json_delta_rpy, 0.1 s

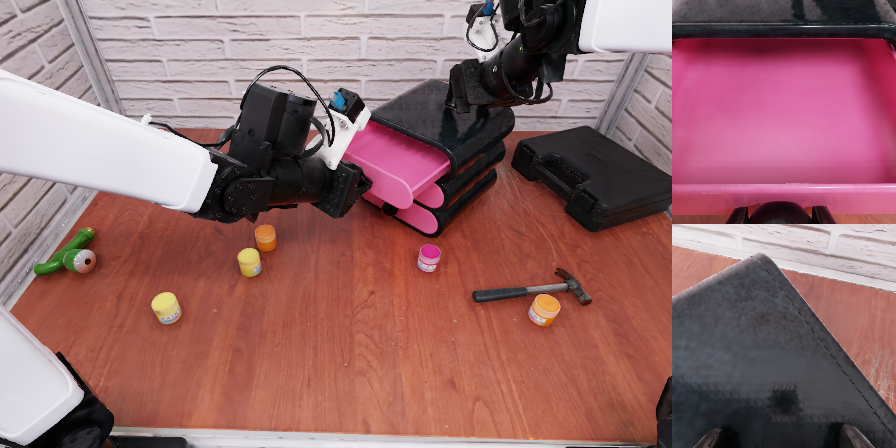R 501 -168 201, 69 19 -70, 26 -97 0, 56. L 344 20 152, 65 -59 -48, -67 -74 0, 31. Camera -128 33 502, 73 2 -68, 2 -100 -1

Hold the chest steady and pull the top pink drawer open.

{"left": {"position": {"x": -2.6, "y": 2.4, "z": -0.6}, "grip": 0.24}}
